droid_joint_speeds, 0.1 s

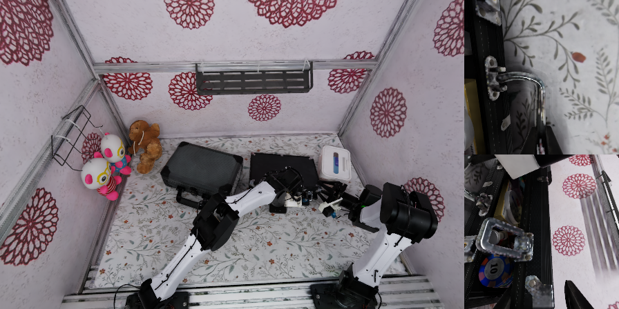R joints -28 114 33 56 -74 -104, 372 -319 87, 67 73 -11, 19 -2 98, 46. L joints -54 145 123 -47 1 48, 335 -158 16, 21 -29 -93, -95 17 -27, 10. Camera -95 71 868, 65 -3 -76, -5 -100 0

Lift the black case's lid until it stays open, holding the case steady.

[0.11, -0.28, 0.01, 0.03, 0.15, 0.90, 0.50, -0.01, 0.01, 0.02, -0.01, -0.01, 0.01, 1.00]
